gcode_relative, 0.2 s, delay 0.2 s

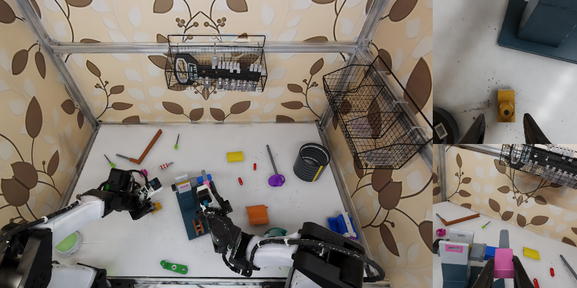R 262 -32 212, 96 28 0, 27 -93 23, 19. L 278 190 60, 33 -39 -86, -81 -58 -5, 40. Camera -112 -78 901, 63 3 -78, 2 -100 -2

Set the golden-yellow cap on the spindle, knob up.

T1 G91 G1 X0.0 Y0.0 Z0.0 A0.0 B0.0 C0.0 S0.0
T2 G91 G1 X-0.2 Y-0.7 Z-3.9 A0.0 B0.1 C-0.1 S40.0
